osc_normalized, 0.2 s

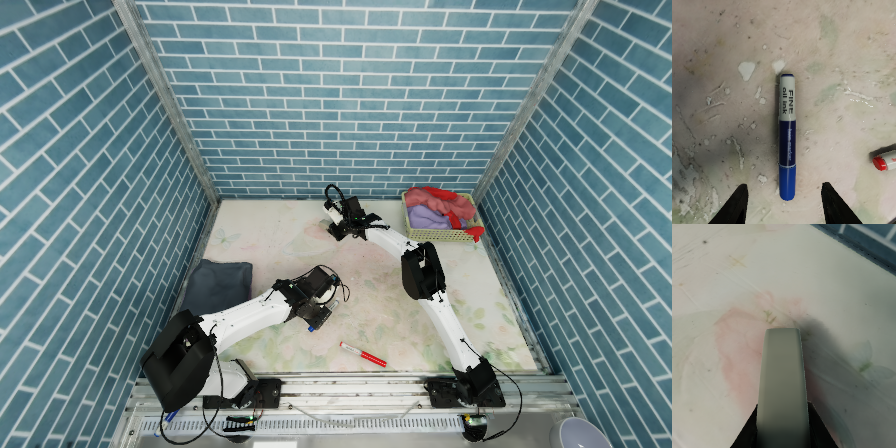R 559 63 42, 48 49 -72, 71 -71 -1, 28. L 205 107 74, 24 -21 -95, -67 -75 0, 53. Camera -125 69 895, 64 -2 -77, -1 -100 2

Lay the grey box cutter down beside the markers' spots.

[-0.001, -0.001, -0.007, 0.000, 0.000, 0.000, 1.00, 0.000, 0.000, 0.000, 0.000, 0.000, 0.000, -0.11]
